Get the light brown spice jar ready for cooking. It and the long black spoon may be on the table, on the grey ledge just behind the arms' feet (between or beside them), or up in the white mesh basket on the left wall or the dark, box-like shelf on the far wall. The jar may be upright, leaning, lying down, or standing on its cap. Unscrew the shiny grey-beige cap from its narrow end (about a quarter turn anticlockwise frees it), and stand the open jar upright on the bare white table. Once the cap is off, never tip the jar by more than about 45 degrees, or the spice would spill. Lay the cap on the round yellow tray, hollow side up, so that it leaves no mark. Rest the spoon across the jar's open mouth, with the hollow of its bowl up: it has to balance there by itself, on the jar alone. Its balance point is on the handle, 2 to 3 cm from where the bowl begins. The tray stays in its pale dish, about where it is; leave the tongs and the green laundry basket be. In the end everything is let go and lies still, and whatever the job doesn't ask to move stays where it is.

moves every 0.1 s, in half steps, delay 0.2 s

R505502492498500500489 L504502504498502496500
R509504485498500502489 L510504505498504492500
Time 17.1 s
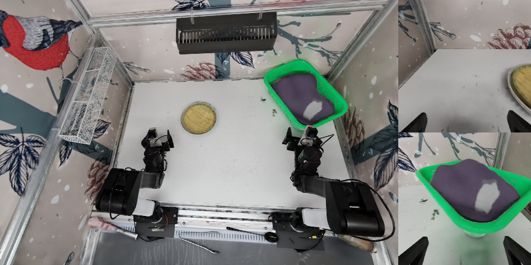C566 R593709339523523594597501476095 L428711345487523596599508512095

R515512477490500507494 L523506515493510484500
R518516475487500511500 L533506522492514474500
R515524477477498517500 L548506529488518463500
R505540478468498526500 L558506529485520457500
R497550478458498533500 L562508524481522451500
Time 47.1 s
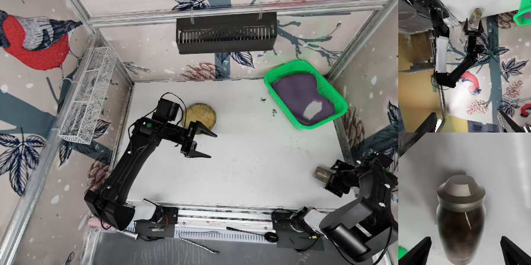C566 R616725288492598518449512415088 L497655303593525472531491594072

R505526510
R505524510
R504524508
R504520508
R504516504
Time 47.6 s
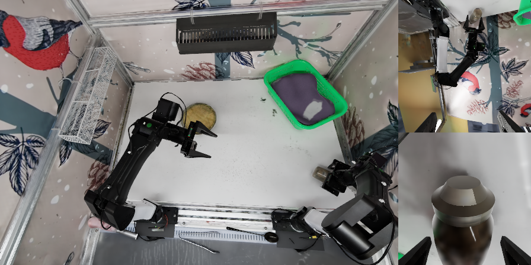C566 R615729289492598519448512415088 L497655303593525472531491594072

R504512504
R504510502
R504508500
R502508500
R502508500
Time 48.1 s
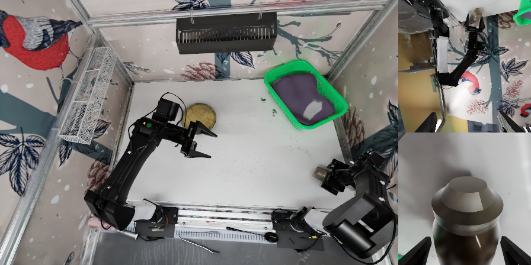C566 R615730290493598519448513415088 L497655303593525472531491594072

R502508498
R504504498
R504502500
hold
hold
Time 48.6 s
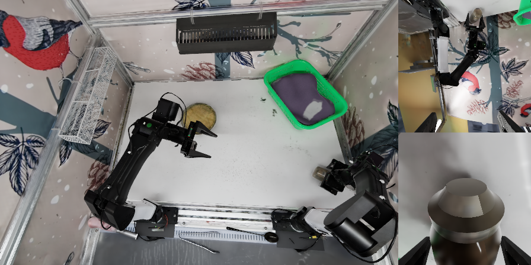C566 R616731290493598518447511416088 L497655303593525472531491594072

hold
hold
R500498500500500500460
R500498500500500500460
R500498500500500500473
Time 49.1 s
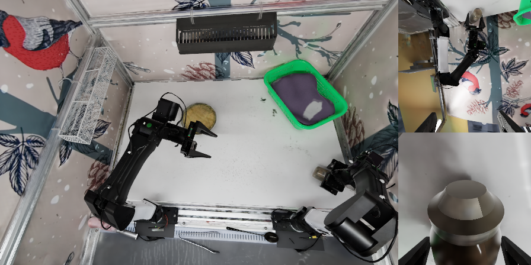C566 R616731290493598517447511416078 L497655303593525472531491594072

R500498500500500500485
R500498500500500500485
R500498500502500500485
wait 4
R500490502
R500482502 L500502498498502500500
R498460504 L502504496
R498438508 L502506492
R497422522508494498490 L503510490496504500500
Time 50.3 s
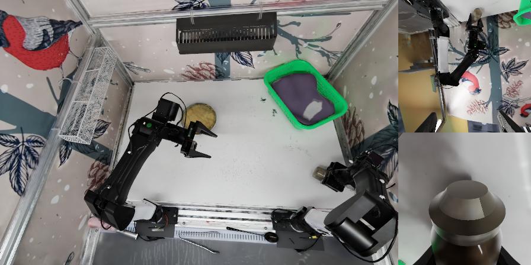C566 R615731290493598517447511416058 L497655303593525471532491594072

R494420532514490495490 L503510490498506500500
R479442543520480495490 L503508488498506500500
R469462550524472497490 L503510488498506502500
R460478563530464496490 L505512488496506502500
R458486571536458494490 L505514488496506502500
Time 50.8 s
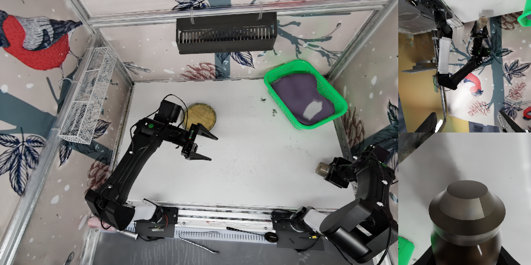C566 R614721293495598521452516414058 L497656301592525469534492594072

R455488575542456491490 L503516490494506502500
R453486577546454491490 L503518490494504502500
R451480579550452491490 L503518488494504502500
R451476581552452491490 L503516488496506502500
R447472577554452491490 L503510488498506502500
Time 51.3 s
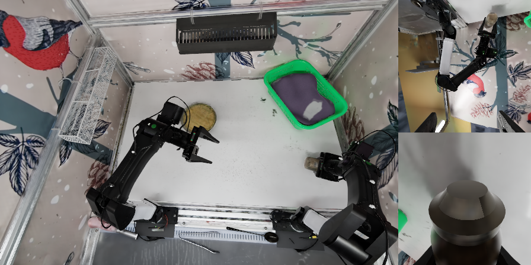C566 R605722302490594533474529408058 L498658298590526466537494593072

R443468576554452493490 L503510488498506502500
R440462572556450493490 L503512488496506502500
R438458570556450493490 L503514488496504504500
R434456564558450492490 L503516488494504504500
R430452560558448492490 L503516488494504504500
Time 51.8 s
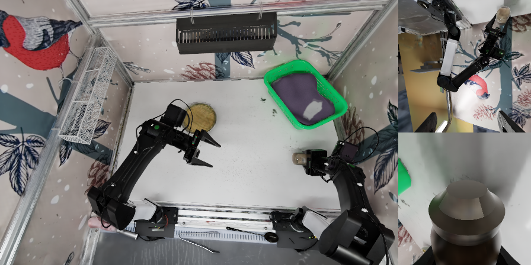C566 R593723310481586548500549413058 L499660296589526462540495591072

R427448555558448492490 L501514490496504504500
R427444553560448494490 L501514490496504504500
R427442547562448494490 L500514492496504504500
R424440541562448494490 L500514494496502504500
R422438535562448494490 L500512496
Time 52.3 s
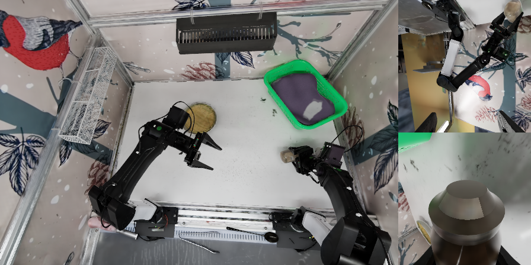C566 R580721315468575558524566428058 L499661294588526460543496590072

R420432533564446496490 L500510498
R420430527564446496490 L500506498
R419428521566446498490 L500504500
R419426515566448498490 L500504500
R420426509568448498490 L500504500
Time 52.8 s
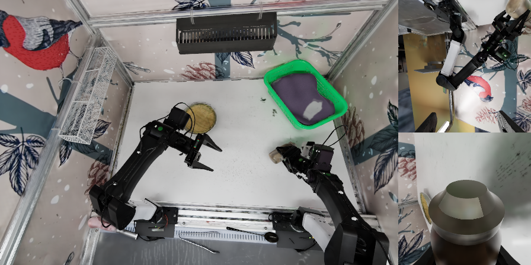C566 R566719316452562562542578454058 L499663293587527459544497590072

R420422505568448498490
R422422501568446500490
R424418495570446500490
R423420489570448502490
R425420483570448502490
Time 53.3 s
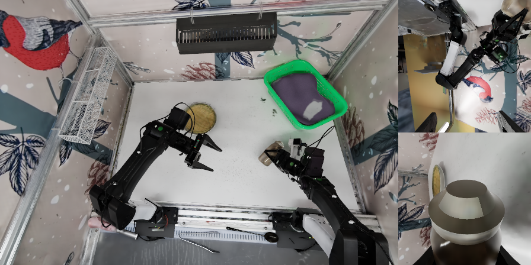C566 R553715314436549559551585486058 L499663293587527459544497590072

R425418479570448502490
R429416478572448504490
R430416474574448503490
R434418470574450505490
R436420466572450506490
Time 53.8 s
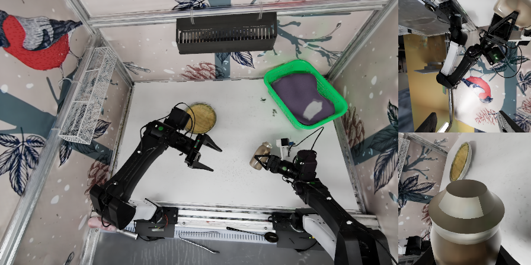C566 R540709308421535550550584521058 L499663293587527459544498590072

R438422464572452506490
R440424462572452506490
R442426462573454508490
R445426459573456508490
R446426461573456510490
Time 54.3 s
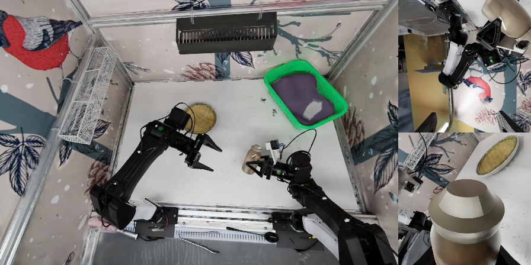C566 R529702302409522537540573555058 L499663293587527459544498590072

R448426461575458511490
R448426467575460513490
R448420471577462515490
R448414475581462517490
R447410479583464519490
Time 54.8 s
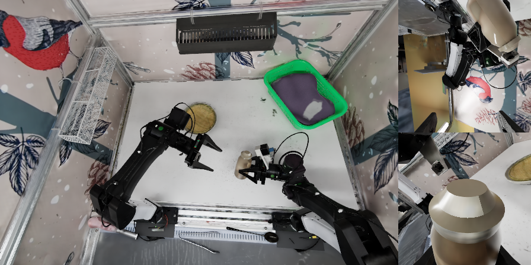C566 R519698295403513519523556580058 L499663293587527459544498590072

R445410483585466521490
R443416485584468523490
R445422487580472523490
R449428489574476524490
R459434490566480524490
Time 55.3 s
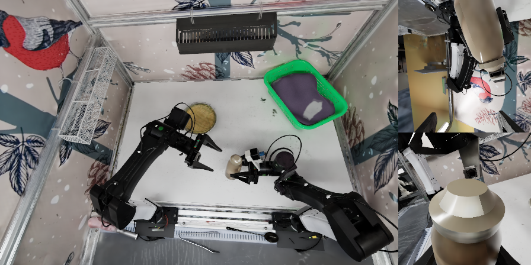C566 R509691292400504502503527596058 L499663293587527459544498590072

R474442494551486521490
R480448493545488519490
R480450493543490519490
R476452493541488518490
R478456493539490518490
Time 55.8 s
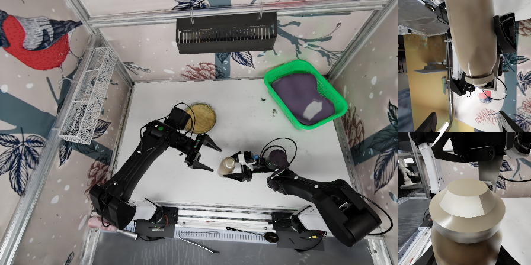C566 R503687291400498493493506600058 L499663293587527459544498590072

R482456495537492518490
R482458495535492518490
R480458495535492518490
R484460497531492516490
R490460497529494514490
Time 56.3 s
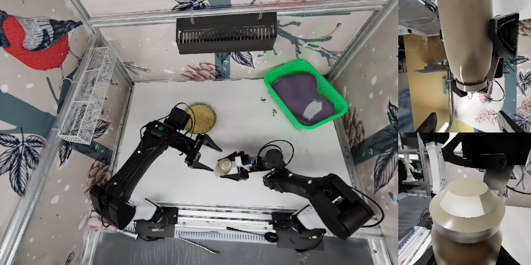C566 R499686291401496489489495599058 L499663293587527459544498590072

R496462496525496513490
R496464496523496513490
R498464496521496513490
R498464496519496513490
R498468496517496511490
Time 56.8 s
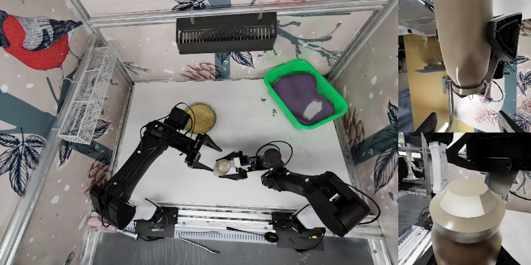C566 R498685290401495487487490599058 L499663293587527459544498590072

R498478496512498507490
R498490498506498504490
hold
hold
hold
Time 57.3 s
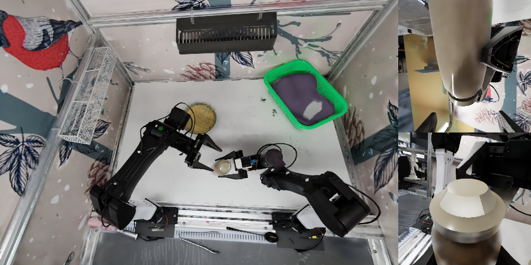C566 R497681290402491484486481597058 L499663293587527459544498590072

R500504502
R500504502
R500504502
R500504502
R500504502
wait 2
L504502498498504500500
L510502493498506500500
L519506487496512502500
L525508480494516502500
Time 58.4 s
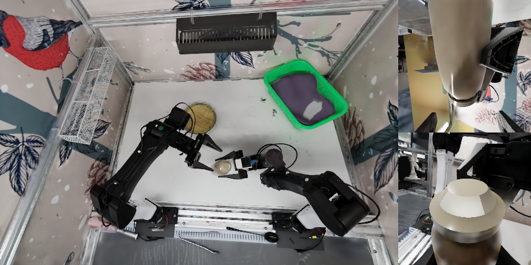C566 R497681290402491484486481597058 L500663293586527458544498590072

L521506485494514502500
L517506485494512502500
L513504485494510502500
L513504485494510502500
L513504485494508502500
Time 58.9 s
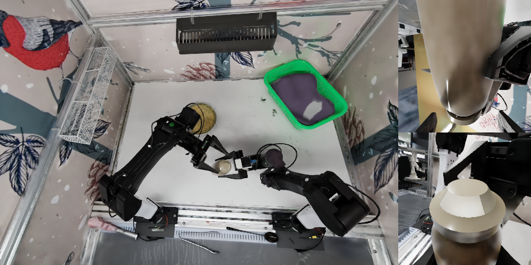C566 R497681290402491484486481597058 L505665291582528450552501585072

L509504487494508502500
L509504487496508502500
L509504489496508502500
L505504492496504502500
L502502494
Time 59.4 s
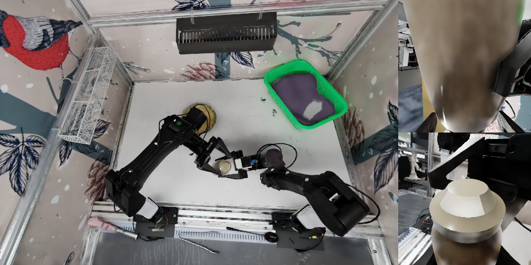C566 R497681290402491484486481597058 L508665288578528444557503582072

hold
hold
hold
hold
hold
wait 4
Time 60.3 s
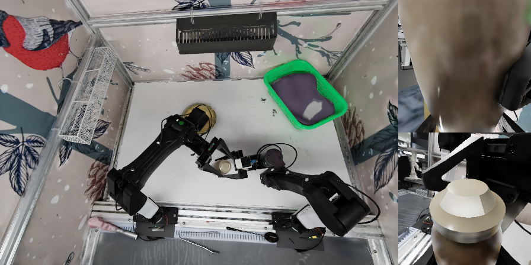C566 R497681290402491484486481597058 L508666288577528443558504581072

hold
hold
hold
hold
hold
hold
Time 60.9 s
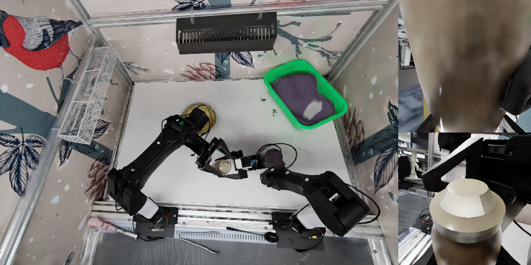C566 R497681290402491484486481597058 L508666288577528443558505581072

L498498498500500500460
L498498498500500500460
L498498498500500500476
L498498500500500500488
L498498500500500500488
L500498500500500500488
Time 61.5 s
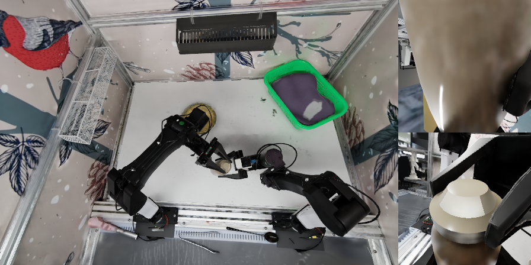C566 R497681290402491484486481597058 L508666287577528443558505581041

R500500500498506500490
R500500500498510502490
R498498502494520504490
R498498504490530505490
R500496506486542507490 L500496500500498498490
R500494508482550507490 L502496502
R501494512483554509490 L502496504502496496490
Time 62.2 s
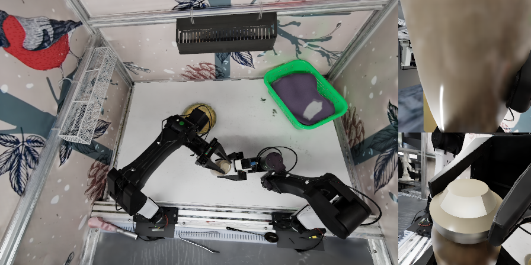C566 R497681290401489493494483598058 L508666287577529442559506581041

R501496518481556509490 L504496506502494496490
R503498520480558507490 L504498506502494496490
R505500522480558507490 L504498508502496496490
R507500522480560507490 L506498508504496496490
R507502520480558507490 L506502506504498496490
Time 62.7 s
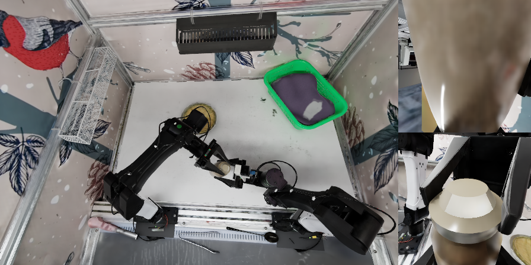C566 R496680290404485525526494596058 L507666286578529444557507582041

R509504517480558507490 L504502504
R509502513480556507490 L504500500506498496490
R511504511480554505490 L504500500506498496490
R509502511482554505490 L504498498506498496490
R507498512482554507490 L502494500506498496490
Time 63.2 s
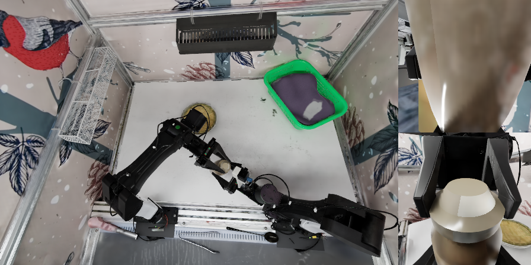C566 R497681292421486559559507580058 L508666287579528446554507584041

R507498512482554507490 L500496500
R507504510482552505490 L500500498502496500490
R506506508480552505490
R506506506482550507490
R508496505485550511490 L500506500
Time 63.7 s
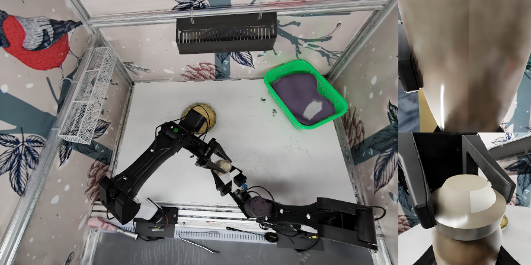C566 R498682294446491584582516555058 L508665288581527448553502585041

R510496507487542513490 L498510498496498504490
R510502505491534513490 L498510498496498504490
R506500504493522510490 L498510498
R500504500496512508490
R494498498499504510490
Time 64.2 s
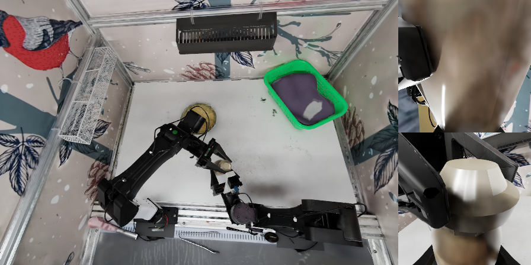C566 R499684295470497595593520530058 L508666288582527449552503585041

R490498497499500510490
R486494497501496510490
R486490497501496512490
R486490495501494512490
R486488495501494510490
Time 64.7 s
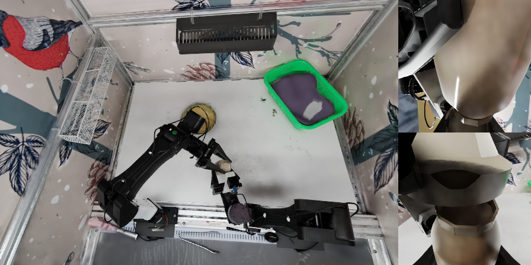C566 R500687295475499597595520524058 L508666287582527449552503585041

R486486495500494508490
R486486495500494508490
R486486495501494510490
R486486495500494508490
R488486497500494508490
R492490496500496506490
R494492496
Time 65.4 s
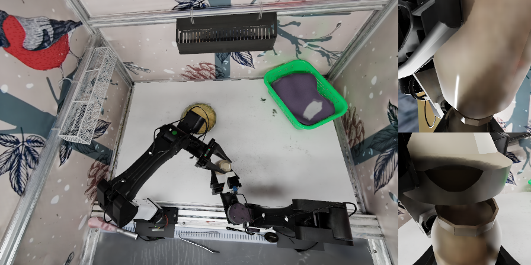C566 R500687295476498597595522524058 L508666287582527449552503585041

R494494496
R496494498
R498496500
hold
hold
